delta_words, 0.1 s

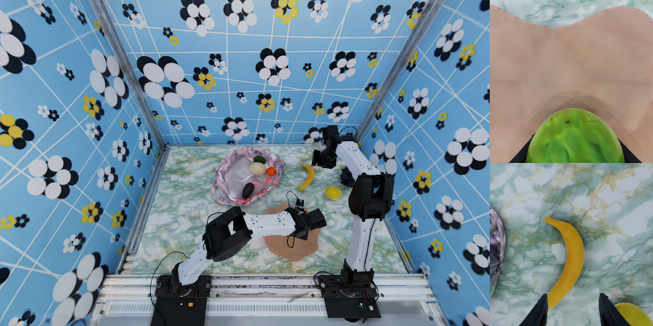R 355 765 620, -2 95 32, 98 8 -18, 47. L 209 848 335, 17 91 37, 95 -6 -30, 62. Camera 888, 0 77 64, 100 1 0

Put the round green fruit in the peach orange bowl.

R open 1 L right 0 tipaway 0 close 41
